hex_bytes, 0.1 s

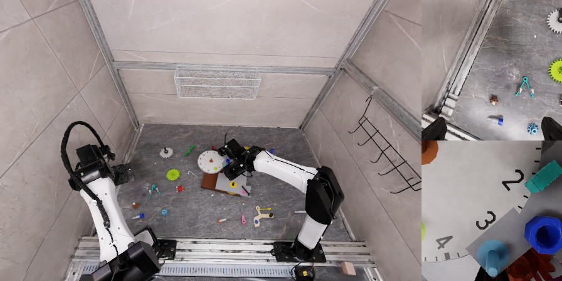R 111 732 424, -20 94 27, 81 0 59, 9. L -350 611 328, -20 87 45, 92 1 39, 94. Camera 849, 2 76 65, 100 -3 0

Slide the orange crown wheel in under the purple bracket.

802806802800800800FFF800800800800800800000
